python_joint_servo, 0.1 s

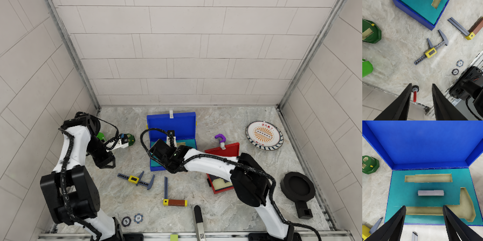R joints 58 128 102 -35 31 47, 355 104 86, 65 9 -76, 8 -100 -5, 69. L joints 19 93 80 -80 13 73, 274 349 157, 2 -23 -97, -83 -55 11, 38. Camera -122 66 886, 65 -1 -76, -1 -100 1
right.servo_j([1.018, 2.235, 1.775, -0.604, 0.536, 0.818])
right.gripper.move(0.069)
left.servo_j([0.328, 1.621, 1.397, -1.393, 0.230, 1.278])
left.gripper.move(0.038)

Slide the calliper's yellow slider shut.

right.servo_j([1.065, 2.164, 1.706, -0.542, 0.446, 0.945])
right.gripper.move(0.068)
left.servo_j([0.303, 1.630, 1.382, -1.371, 0.198, 1.092])
